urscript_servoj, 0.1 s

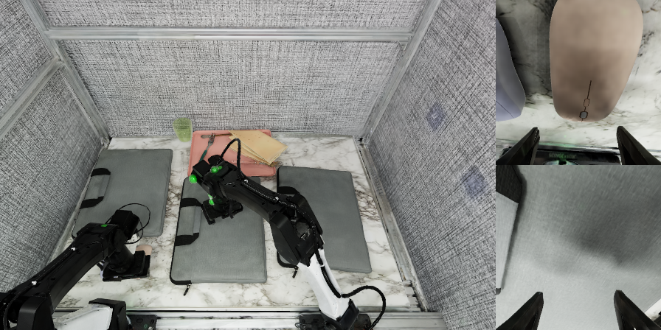R joints 46 130 115 -71 0 20, 315 28 76, 5 5 -100, 44 -90 -2, 68. L joints -6 67 34 -62 0 -12, 135 290 38, -9 0 -100, 11 -99 -1, 75. Camera -116 -54 887, 63 0 -78, 0 -100 0
servoj([0.8042, 2.2640, 2.0019, -1.2371, -0.0053, 0.3412]) # right
rq_move(67) # right
servoj([-0.0962, 1.1739, 0.6011, -1.0799, -0.0005, -0.2096]) # left
rq_move(47) # left

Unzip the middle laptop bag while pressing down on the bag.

rq_move(70) # right
servoj([-0.1261, 1.1181, 0.7561, -1.2668, -0.0037, -0.2974]) # left
rq_move(44) # left
